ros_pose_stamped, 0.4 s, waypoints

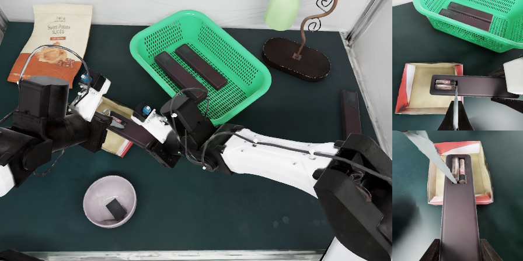R 305 71 77, 35 60 -72, 86 -51 0, 46. L 318 171 155, 60 -38 -71, -48 -87 6, 4. Camera -7 6 728, 47 -5 -88, -1 -100 5
right_pose: {position: {x: 0.3054, y: 0.0710, z: 0.0767}, orientation: {x: -0.804, y: -0.460, z: -0.326, w: 0.187}}
right_gripper: {position: 0.0465}
left_pose: {position: {x: 0.3176, y: 0.1709, z: 0.1553}, orientation: {x: 0.897, y: -0.219, z: 0.364, w: 0.122}}
left_gripper: {position: 0.0036}

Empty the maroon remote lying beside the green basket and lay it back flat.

right_pose: {position: {x: 0.3065, y: 0.0725, z: 0.0785}, orientation: {x: -0.802, y: -0.461, z: -0.330, w: 0.190}}
right_gripper: {position: 0.0009}
left_pose: {position: {x: 0.3327, y: 0.1688, z: 0.1617}, orientation: {x: 0.895, y: -0.217, z: 0.370, w: 0.127}}
left_gripper: {position: 0.0000}
